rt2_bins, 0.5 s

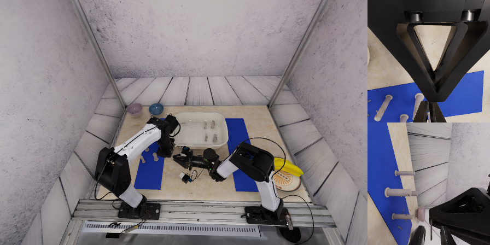R 228 135 127, 15 99 -1, 1 1 100, 15. L 242 172 135, -1 -7 -100, -98 18 0, 2. Camera -157 50 862, 65 6 -76, 4 -100 -4

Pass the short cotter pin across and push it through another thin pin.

0 128 129 128 127 128 129 211 128 128 128 128 128 128 255
